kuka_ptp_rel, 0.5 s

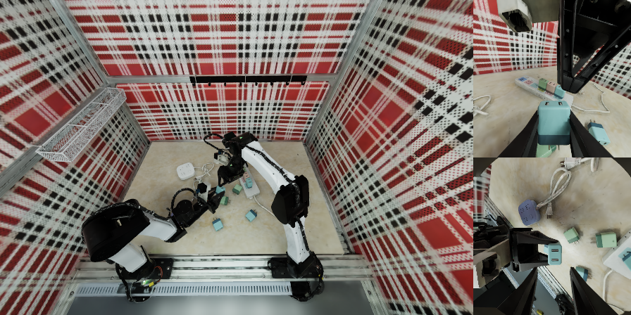R joints 34 119 118 -85 -28 -5, 301 -13 192, -19 43 -88, 58 -68 -46, 50. L joints -47 98 19 76 -4 -10, 285 14 143, 73 -68 -6, -67 -72 17, 39. Camera -53 -67 796, 64 0 -77, -1 -100 -1

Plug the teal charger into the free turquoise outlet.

R: PTP_REL {A1 0.18, A2 0.01, A3 -0.03, A4 0.09, A5 -0.13, A6 -0.04}
R: GRIP(50.5)
L: PTP_REL {A1 -0.13, A2 0.05, A3 0.05, A4 -0.11, A5 -0.20, A6 0.08}
L: GRIP(0.0)
